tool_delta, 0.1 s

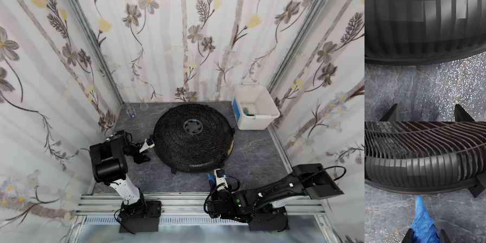R 146 795 236, -28 57 77, 96 14 25, 27. L -227 838 404, 55 83 15, 40 -11 -91, 59. Camera 870, -1 78 62, 100 2 0

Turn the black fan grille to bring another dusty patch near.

R500500500500500500473 L508518485518501491501
